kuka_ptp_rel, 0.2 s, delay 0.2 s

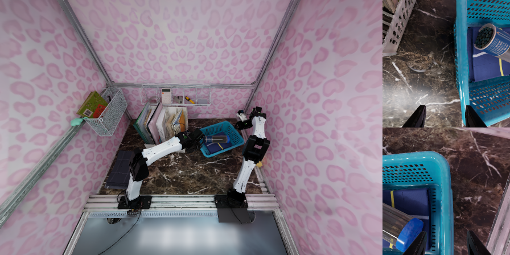R joints -24 130 126 -67 -28 -37, 503 -438 149, 45 31 -84, 34 -93 -15, 46. L joints -55 118 109 -56 -12 -73, 312 -85 152, 39 -23 -89, 27 -90 35, 45. Camera -120 -58 884, 64 0 -76, -1 -100 -1

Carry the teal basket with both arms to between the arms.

R: PTP_REL {A1 0.02, A2 0.41, A3 0.89, A4 -0.76, A5 -0.12, A6 -0.07}
R: GRIP(46.8)
L: PTP_REL {A1 0.07, A2 1.74, A3 2.05, A4 -0.07, A5 -0.51, A6 -0.31}
L: GRIP(46.3)
